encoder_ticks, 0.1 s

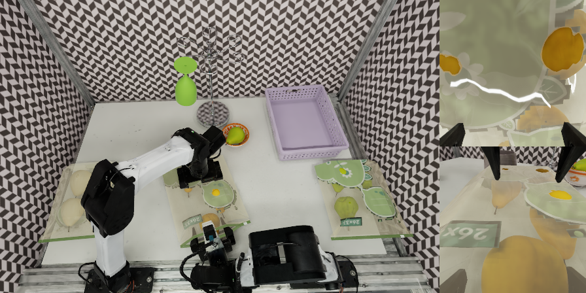R joints 92 118 37 37 70 40, 147 36 30, 93 27 -25, 29 -96 4, 89. L joints -42 113 90 -66 -2 -55, 286 57 82, 3 0 -100, 23 -97 0, 92. Camera -88 -14 861, 55 0 -83, -2 -100 -2
3092,3387,2466,2470,2846,2502,89,1571,3332,3073,1302,2026,1422,92

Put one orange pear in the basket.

3083,3392,2470,2492,2847,2505,77,1566,3363,3049,1292,2040,1425,92
